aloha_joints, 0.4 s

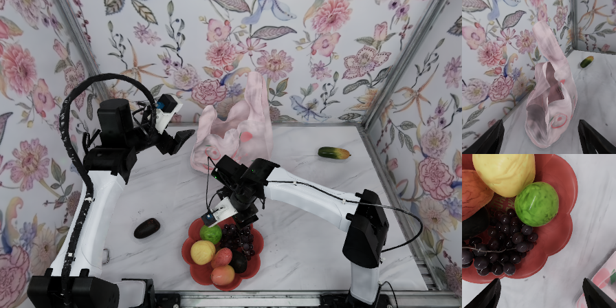R joints 56 111 100 -64 -1 -68, 235 54 139, 11 23 -97, 82 53 22, 84. L joints -1 75 80 -26 39 30, 374 192 381, 72 -64 -27, -70 -66 -28, 77. Camera -135 59 868, 64 0 -77, 0 -100 0
[-0.022, 1.302, 1.397, -0.453, 0.683, 0.523, 0.81, 0.977, 1.932, 1.742, -1.115, -0.012, -1.192, 0.89]

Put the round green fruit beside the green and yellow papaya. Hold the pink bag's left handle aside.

[-0.022, 1.302, 1.397, -0.453, 0.683, 0.523, 0.82, 1.047, 1.983, 1.848, -1.172, -0.029, -1.141, 0.90]
